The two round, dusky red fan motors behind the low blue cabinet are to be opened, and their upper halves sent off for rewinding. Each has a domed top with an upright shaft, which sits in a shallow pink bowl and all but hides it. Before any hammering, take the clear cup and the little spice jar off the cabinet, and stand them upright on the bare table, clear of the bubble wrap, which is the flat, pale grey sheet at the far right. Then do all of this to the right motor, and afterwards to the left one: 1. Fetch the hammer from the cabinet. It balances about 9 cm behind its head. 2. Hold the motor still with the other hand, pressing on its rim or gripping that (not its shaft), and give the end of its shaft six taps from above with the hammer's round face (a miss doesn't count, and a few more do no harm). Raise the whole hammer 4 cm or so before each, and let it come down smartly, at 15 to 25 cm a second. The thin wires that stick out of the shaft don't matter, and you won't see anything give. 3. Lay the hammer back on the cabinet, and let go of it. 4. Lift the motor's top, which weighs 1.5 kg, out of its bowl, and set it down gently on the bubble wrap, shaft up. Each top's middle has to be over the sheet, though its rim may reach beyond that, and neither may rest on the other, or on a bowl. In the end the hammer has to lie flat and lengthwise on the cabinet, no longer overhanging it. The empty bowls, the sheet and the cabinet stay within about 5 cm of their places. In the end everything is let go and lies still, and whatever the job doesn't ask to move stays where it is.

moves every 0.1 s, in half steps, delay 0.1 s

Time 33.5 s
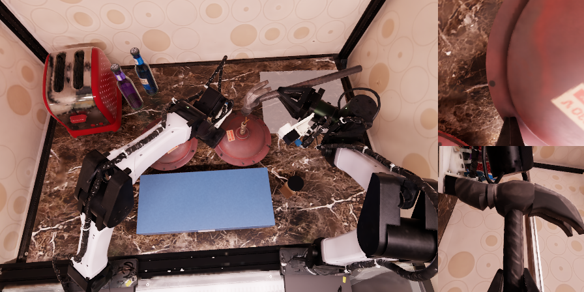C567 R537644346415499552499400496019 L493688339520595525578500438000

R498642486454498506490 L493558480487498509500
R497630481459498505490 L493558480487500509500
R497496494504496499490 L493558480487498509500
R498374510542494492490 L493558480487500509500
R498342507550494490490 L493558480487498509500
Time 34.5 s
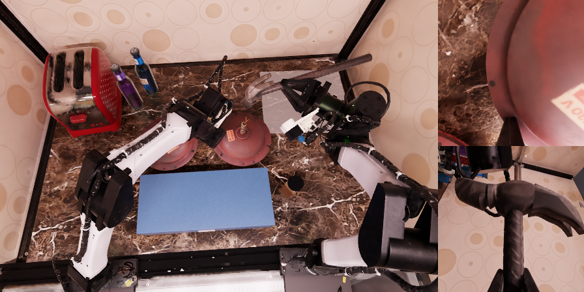C567 R537630346415493552497402482019 L493688339520595525578500438000

R500670506446498505490 L493558480487498509500
R499664499447498507490 L493558480487500509500
R498646489453498507490 L493558480487500509500
R497632481457498506490 L493558480487498509500
R497494494503496497490 L493558480487498509500
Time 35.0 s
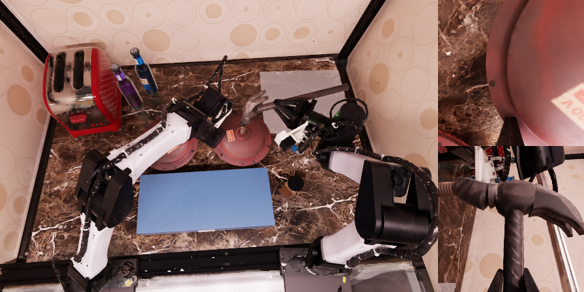C567 R537651346416501554502400505019 L493688339520595525578500438000

R498374510540496491490 L493558480487498509500
R498342507550494490490 L493558480487498509500
R497316503560494489490 L493558480487498509500
R497408497534494493490 L493558480487498509500
R497516500500494497490 L493558480487498509500
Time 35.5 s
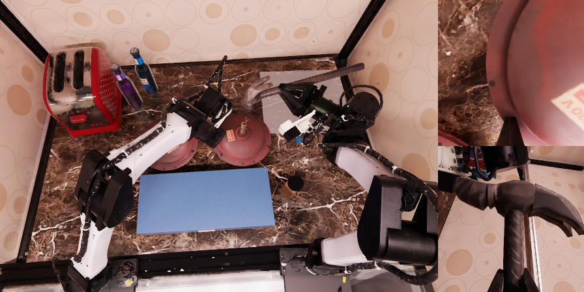C567 R537628347416492553497402481019 L493688339520595525578500438000

R498608507470494503490 L493558480487498509500
R499652511453496504490 L493558480487498509500
R501670504447498507490 L493558480487498509500
R499660496449498506490 L493558480487498509500
R499642487454498506490 L493558480487500509500
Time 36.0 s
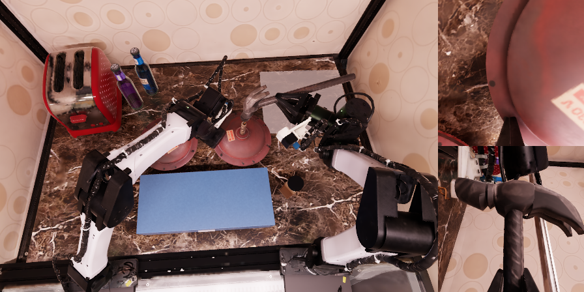C567 R537649346415502553500400503019 L493688339520595525578500438000

R497630481459496505490 L493558480487498509500
R497506494501496499490 L493558480487498509500
R498398510534496493490 L493558480487498509500
R499400511532496493490 L493558480487500509500
R499408511532494493490 L493558480487498509500
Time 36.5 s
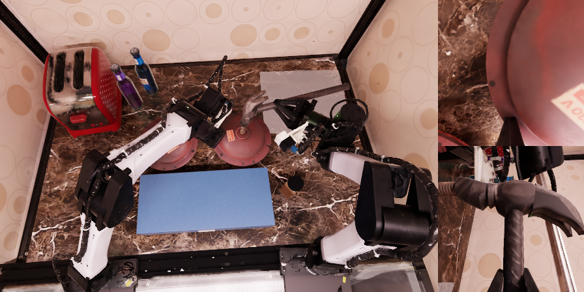C567 R537646347416500554500400501019 L493688339520595525578500438000

R498442504523494496490 L493558480487498509500
R499484501509494498490 L493558480487498509500
L493558480487498509500
L493558480487500509500
L493558480487498509500
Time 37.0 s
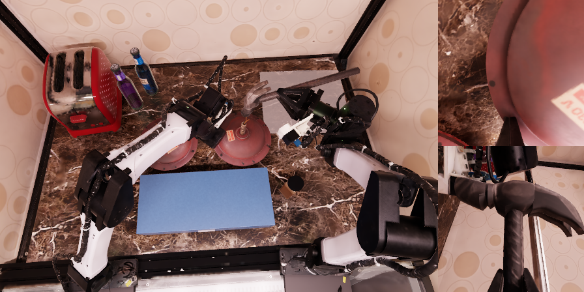C567 R537639347415497552499400492019 L493688339520595525578500438000

R500498506 L493558480487498509500
R501500507 L493558480487500509500
R503504506 L493558480487498509500
R503506506 L493558480487498509500
R503504503 L493558480487498509500
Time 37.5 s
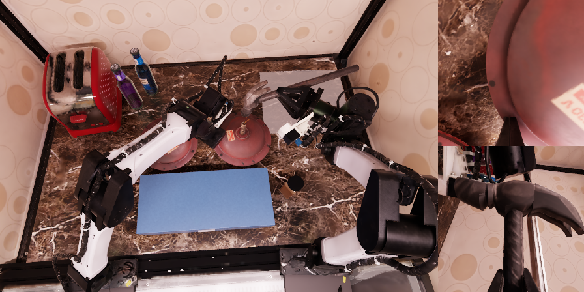C567 R537638347414497551499400491019 L493688339520595525578500438000

L493558480487500509500
L493558480487500509500
L493558480487498509500
R483486483487502498490 L499524487494498503500
R465476467475504496490 L504490496504500496500
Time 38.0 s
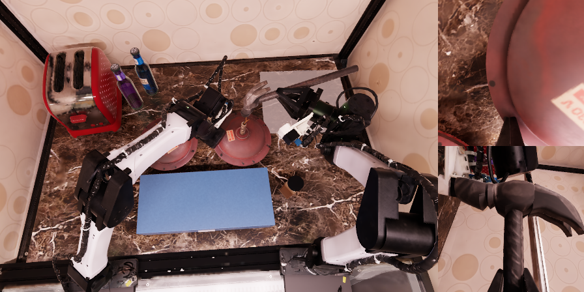C567 R537639347414497551498400491019 L493688339520595525578500438000

R452476443458506495490 L495440486504498496500
R442476423449506494490 L489390475506498495500
R450506414440506492490 L461354457504494496500
R461542414428506492490 L441334443506488495500
R472568415423508491490 L413352427504480496500
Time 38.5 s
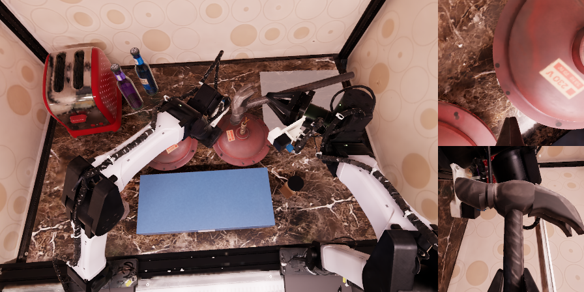C567 R527633336416512553495401514019 L489672334522593528579500438000

R475578412420508491490 L389390412499474499500
R467570406424506493490 L369430410494468503500
R455560398427502496490 L357450418494464503500
R441554395428500497490 L349466436496460501500
R431552393429502499490 L344476446497460500500
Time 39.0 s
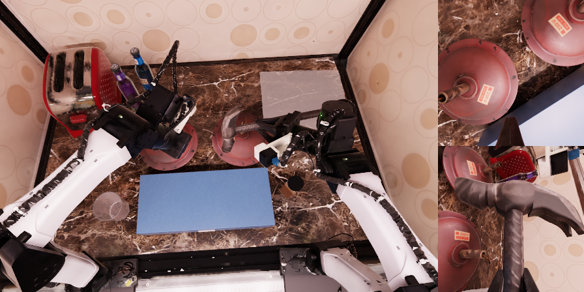C567 R520645322422541547489417554019 L465655317517593532588500452000

R418548396428504500490 L342496467497460500500
R412544399429506502490 L343512480497460500500
R402542405429508502490 L360524491497466500500
R396538411431510500490 L381526499500474500500
R387538419431512500490 L413518505503484497500
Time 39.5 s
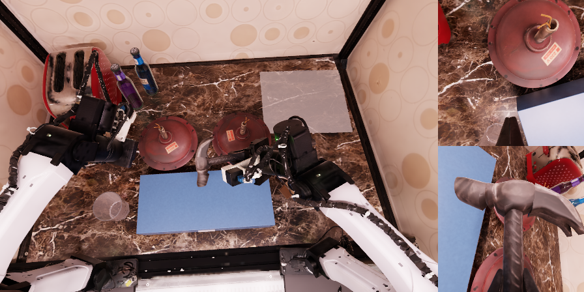C567 R502655302426561528485445582019 L432658312506594532598501479000

R382536425431514500490 L436508509507490496500
R382534428432516499490 L458500510509494495500
R381534427432518499490 L471498510507496496500
R393538434439516501490 L487494509506500495500
R407542441445514504490 L497494508506502495500
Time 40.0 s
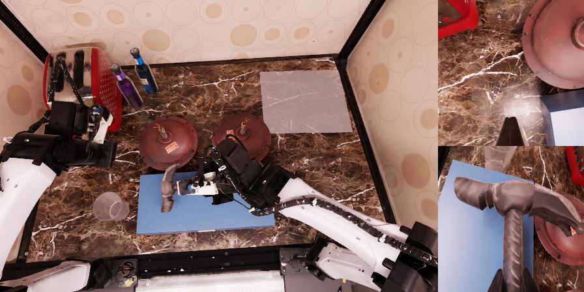C567 R478666288432573506488481597019 L421660312503594534599502487000

R440544460461512508490 L503492506504502496500
R463542477475508509490 L504492504504502496500
R478528487487504512490 L504492504
R488530487491500511490 L504492504504500496500
R494532481491496508490 L503492503
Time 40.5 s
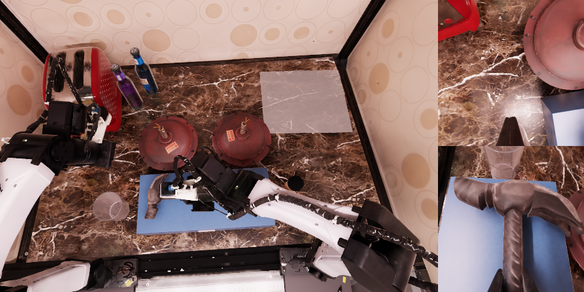C567 R471675285432573502496493600019 L421660313504594534599501486000

R497532479488494505490 L501494501
R498522477490494504490
R498512477491494505490
R498506477491494505490
R498506477490494506490
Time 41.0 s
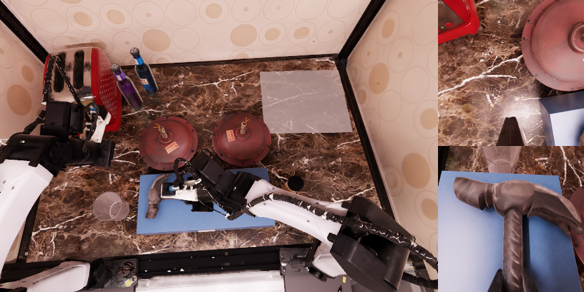C567 R471678286432574503497493600019 L421659313505593536599500485000

R500508476490492506490
R500508476490492506490
R500506476491492505490
R500504476490494504490
R500502479490494504490
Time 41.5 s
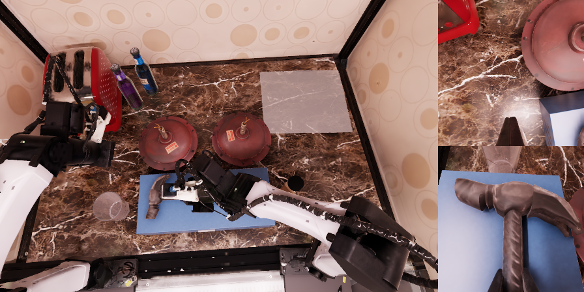C567 R471679285431572502496494600018 L421660313505593536599500485000

R501500483491496502490
R501502486494496500490
R502502490
R503502495
R503502497
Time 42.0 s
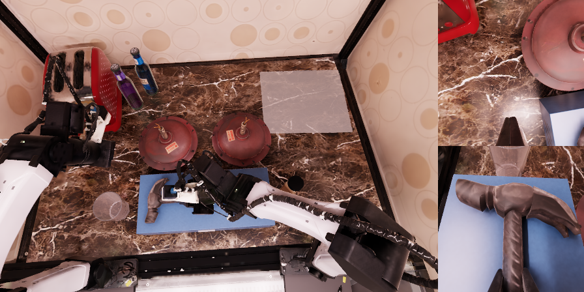C567 R470678283430571498494497600018 L421660313505593536599500485000

hold
hold
R503502497500500497527
R504502499500500497527
R506504500499502496522
R523534501495506483500
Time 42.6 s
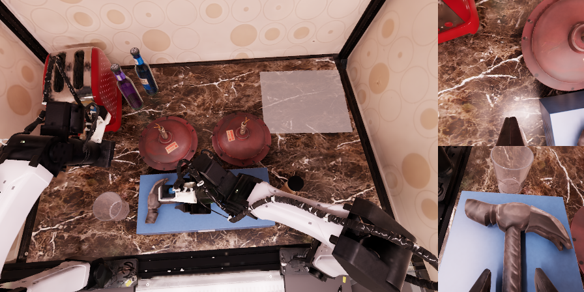C567 R467671283423564498491493599044 L421660313505593536599500485000

R533556500494506476500
R534558499493506474500
R531520499493506477500
R527480500494506481500
R545442527492522483500
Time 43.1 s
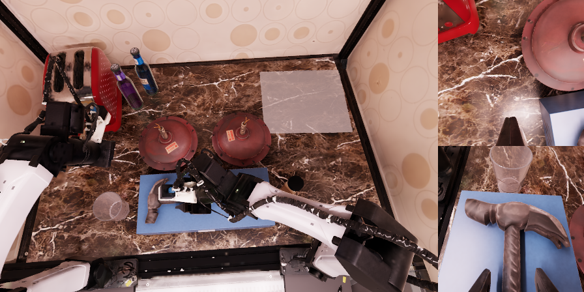C567 R469674283428569497493497600044 L421660313505593536599500486000

R565414555492538485500
R591426572488554484500
R605454578484562479500
R608486573479564473500
R608498573478564472500
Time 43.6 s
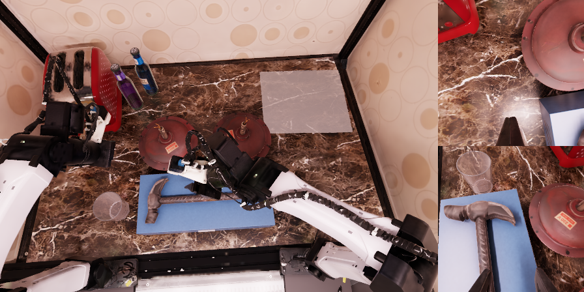C567 R479660295432572513518499598044 L421660313505593536599500486000

R606496577480564475500
R606494580483564478500
R603498580483564478500
R600502582482564476500
R597512585482564476500
